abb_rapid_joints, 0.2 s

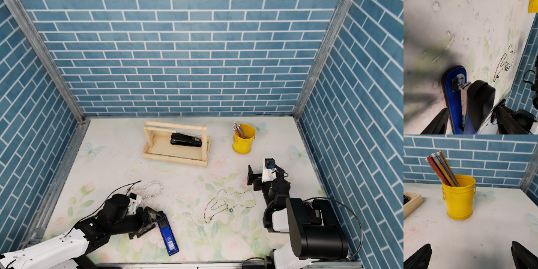R joints -4 88 11 66 -6 -5, 362 -309 109, 98 5 -19, 6 -100 6, 93. L joints -36 59 13 2 23 -70, 173 97 50, 30 -71 -64, 27 -58 77, 55. Camera -123 -66 884, 65 -1 -76, -1 -100 0
T_ROB_R: MoveAbsJ [-3.8,88.0,11.2,65.9,-6.3,-4.7], vmax, fine, tool0;
T_ROB_R: g_MoveTo 92.6;
T_ROB_L: MoveAbsJ [-35.7,58.9,13.1,2.0,23.5,-69.9], vmax, fine, tool0;
T_ROB_L: g_MoveTo 55.1;

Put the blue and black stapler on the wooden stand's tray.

T_ROB_L: MoveAbsJ [-36.0,58.5,13.3,3.6,23.4,-70.9], vmax, fine, tool0;
T_ROB_L: g_MoveTo 54.1;
